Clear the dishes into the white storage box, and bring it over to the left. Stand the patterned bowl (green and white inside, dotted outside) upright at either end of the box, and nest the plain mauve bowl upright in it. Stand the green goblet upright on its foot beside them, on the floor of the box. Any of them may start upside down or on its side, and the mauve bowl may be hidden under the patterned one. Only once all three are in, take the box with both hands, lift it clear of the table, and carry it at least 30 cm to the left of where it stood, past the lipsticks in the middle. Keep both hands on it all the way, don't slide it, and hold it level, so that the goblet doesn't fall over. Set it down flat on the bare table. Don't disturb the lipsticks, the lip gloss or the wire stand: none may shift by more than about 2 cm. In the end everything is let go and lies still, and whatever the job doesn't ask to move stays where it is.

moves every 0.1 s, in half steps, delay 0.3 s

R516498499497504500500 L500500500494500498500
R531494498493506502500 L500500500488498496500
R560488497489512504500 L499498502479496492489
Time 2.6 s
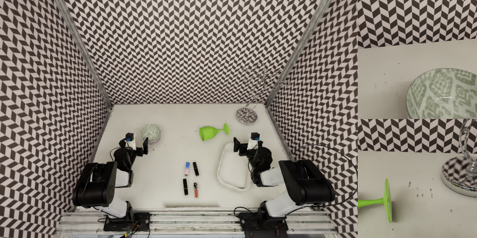C550 R587692376491518598600503508094 L445689376516514598599501484094

R575478496488514506500 L498494506474494488489
R568480499487512508500 L498498509471494488494
R566488499483512510500 L498510506467494488491
R567494498479512512500 L500520503461494488491
R564496495480510510500 L499518502464494488495
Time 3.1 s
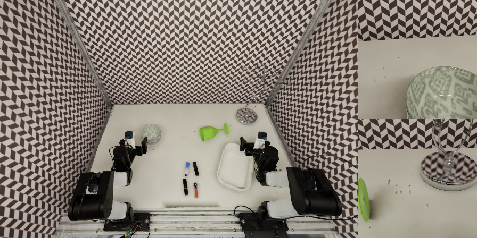C550 R600690375501523597600504498094 L445687376515522596599495485084

R568490496480512510500 L500510503464494488491
R565490494480510510500 L499508502464492488492
R564488495483510510500 L499504502466492489500
R538490496487504508500 L501502498475494494500
R527492498488502506500 L500502497476494495491
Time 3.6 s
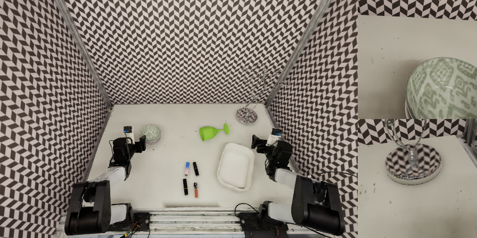C550 R615689374511534593599509485094 L444689377514540590599486491067

R526488499492502504500 L501500498478494493491
R533480500493504502500 L500490503479494494495
R532478501 L499486504482494494500
R520480503497502500500 L500492503484496495500
R510484503 L500496503475492494491
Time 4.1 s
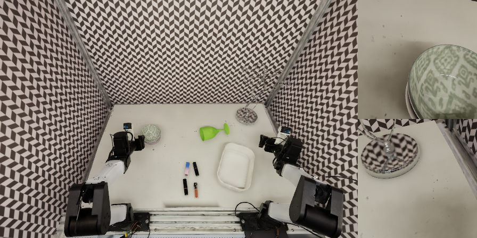C550 R624689373515543589597512478094 L444690377513553584598481497059

R504486505 L498498506466490492491
R504484505 L497494510459486492487
R504482508 L495498506453486490492
R504480508 L497506498452486491490
R504480508 L497512490453486492493
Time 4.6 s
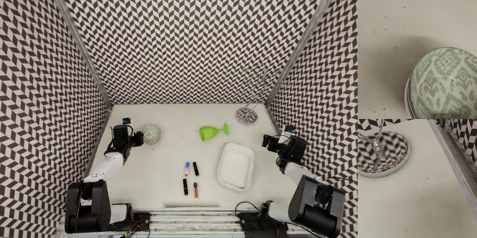C550 R626689372516546588596512476094 L443687380512564576597477504047

R502482507 L498516483465490496500
R502488504 L500516480477494498500
R499494502 L500512483486496499500
L502506491490498500500
hold
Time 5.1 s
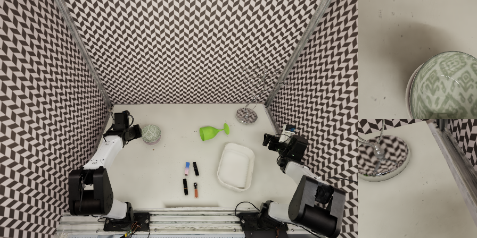C550 R627687373516544588597512477094 L443686381510578562595475516037

hold
L500494503
L500494503
hold
hold
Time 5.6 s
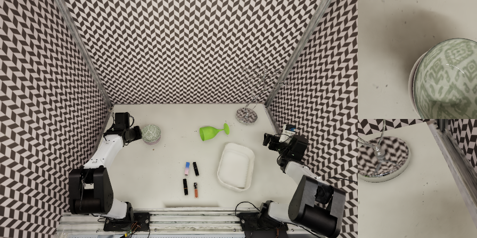C550 R627686373516544588597512477094 L443687380510581558595475518037

hold
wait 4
L504524515
L507544528
L507544528
L506542529
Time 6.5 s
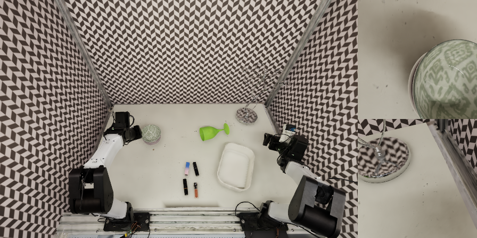C550 R627686373516544589597512477094 L443688380510581558595476518037

L502534527507498500500
L501536526
L501538518
L500530513
L500526510
